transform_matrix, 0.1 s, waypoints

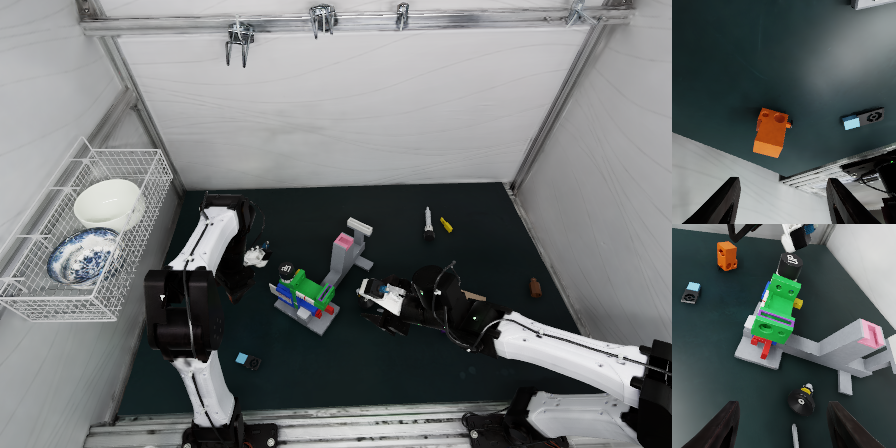R 235 -8 172, 47 71 -52, 88 -37 29, 63. L 299 330 131, -21 27 -94, -72 -69 -4, 65. Camera -129 82 875, 64 -2 -77, -4 -100 -1
right matrix: -0.010 0.884 0.468 0.235 0.597 -0.371 0.712 -0.008 0.802 0.286 -0.524 0.172; gripper: 0.063
left matrix: 0.661 -0.719 -0.214 0.299 -0.667 -0.694 0.270 0.330 -0.343 -0.035 -0.939 0.131; gripper: 0.065

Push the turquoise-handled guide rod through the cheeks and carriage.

right matrix: -0.009 0.887 0.462 0.236 0.596 -0.366 0.715 -0.007 0.803 0.282 -0.525 0.173; gripper: 0.064
left matrix: 0.839 -0.532 -0.112 0.296 -0.503 -0.838 0.213 0.330 -0.207 -0.123 -0.971 0.135
